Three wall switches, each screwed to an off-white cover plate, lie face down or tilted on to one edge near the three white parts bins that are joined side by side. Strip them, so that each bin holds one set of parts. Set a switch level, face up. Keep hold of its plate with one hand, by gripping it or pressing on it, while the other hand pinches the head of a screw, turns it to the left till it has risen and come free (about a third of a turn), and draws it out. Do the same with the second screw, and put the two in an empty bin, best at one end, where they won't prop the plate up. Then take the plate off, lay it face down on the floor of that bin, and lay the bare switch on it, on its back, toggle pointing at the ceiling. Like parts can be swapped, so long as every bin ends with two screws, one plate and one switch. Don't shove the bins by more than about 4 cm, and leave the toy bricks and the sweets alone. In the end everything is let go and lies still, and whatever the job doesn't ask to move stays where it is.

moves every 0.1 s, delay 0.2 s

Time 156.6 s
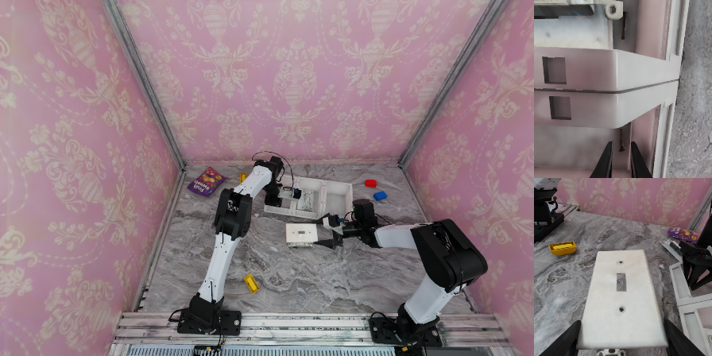C549 R535697351404527507501480598070 L508721396525597497482501402011

R493473494512498507490
R491466494515498508490 L498494499500499500500
R491462495516498509490 L498489500501499500500
R493470496513499507490 L498488500
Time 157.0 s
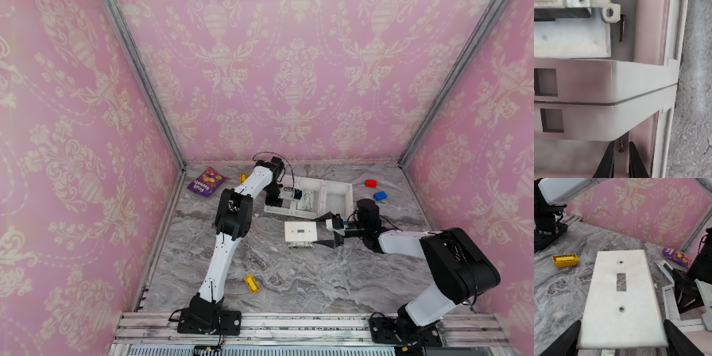C549 R534689349402520507501469595070 L509721396525597497482501402011

R492464495515498508490 L496474501504499498500
R491461495517498509490 L495460501506499497500
R490455493519498511490 L494442497506498496500
R489451492521498512490 L495428492506498495500
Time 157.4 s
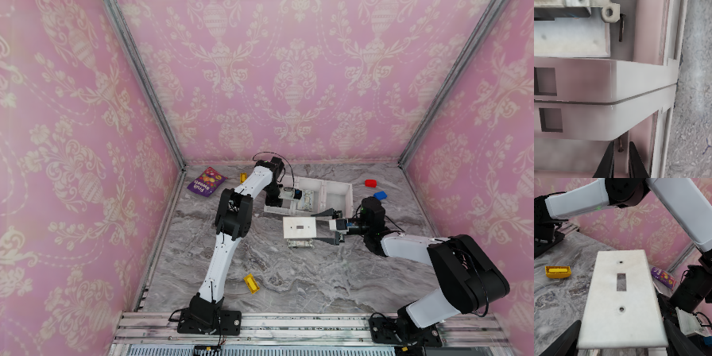C549 R531679347401511507501454589070 L509720396525597497482501402011

R490450493522499512490 L494426482501494491500
R490448493522499512490 L493428473497491488500
R490445495523499513490 L491434465492488484500
R489442497524499514490 L490441459488486483500
